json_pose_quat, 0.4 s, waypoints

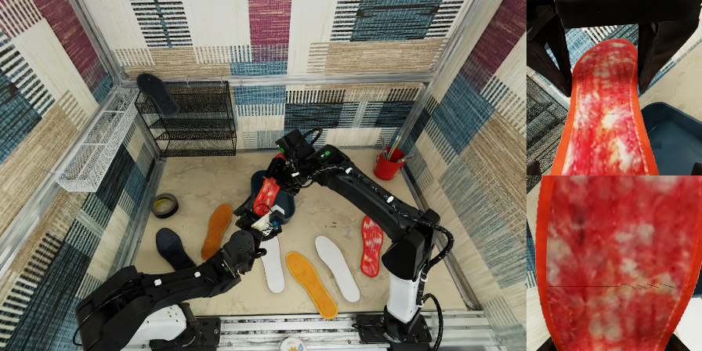R 373 30 258, 41 43 -81, -28 -78 -56, 63. L 297 66 231, 95 -32 -4, -27 -74 -61, 91. Camera -94 58 866, 63 1 -78, -2 -100 -2
{"right": {"position": [0.373, 0.030, 0.258], "rotation": [0.264, -0.930, 0.197, -0.163], "gripper": 0.063}, "left": {"position": [0.297, 0.066, 0.231], "rotation": [0.115, -0.636, 0.340, -0.683], "gripper": 0.091}}

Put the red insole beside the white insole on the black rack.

{"right": {"position": [0.373, 0.030, 0.257], "rotation": [0.264, -0.931, 0.195, -0.162], "gripper": 0.022}, "left": {"position": [0.299, 0.065, 0.240], "rotation": [0.107, -0.635, 0.325, -0.693], "gripper": 0.017}}
